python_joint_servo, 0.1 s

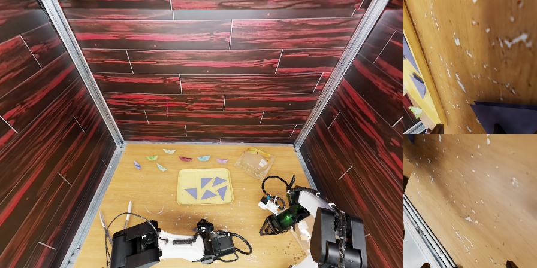R joints -15 97 53 -75 -36 -47, 184 -248 70, -25 66 -71, 30 -64 -70, 57. L joints -75 110 59 -31 -48 22, 211 13 31, 74 11 -67, -67 9 -73, 35. Camera -57 -1 888, 70 4 -71, 4 -100 -1
right.servo_j([-0.258, 1.685, 0.918, -1.302, -0.620, -0.822])
right.gripper.move(0.057)
left.servo_j([-1.300, 1.917, 1.037, -0.540, -0.846, 0.388])
left.gripper.move(0.035)

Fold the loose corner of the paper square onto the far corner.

right.servo_j([-0.261, 1.657, 0.926, -1.354, -0.635, -0.834])
right.gripper.move(0.056)
